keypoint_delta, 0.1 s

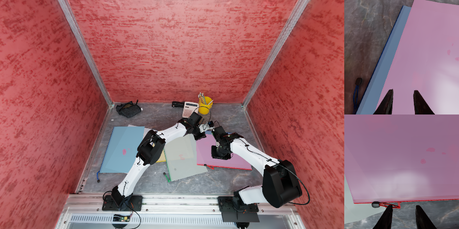R 279 824 354, 2 99 10, 99 0 -13, 28. L 225 829 512, 68 72 17, 20 3 -98, 26. Camera 904, 1 77 64, 100 -1 0

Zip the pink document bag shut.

R493513480494501479503500477 L500518495490507490495511481
